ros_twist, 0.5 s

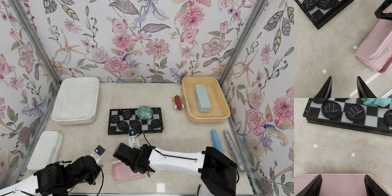R 210 -1 99, 61 14 -78, 23 -97 1, 71. L 142 165 105, 56 -28 -78, -58 -80 -13, 41. Camera -128 -48 898, 64 -1 -77, 0 -100 1

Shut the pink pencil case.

right_twist: {linear: {x: -0.091, y: -0.021, z: -0.090}, angular: {x: -0.03, y: 0.11, z: 0.00}}
right_gripper: {position: 0.071}
left_twist: {linear: {x: 0.090, y: 0.041, z: 0.058}, angular: {x: -0.10, y: 0.10, z: 0.33}}
left_gripper: {position: 0.070}
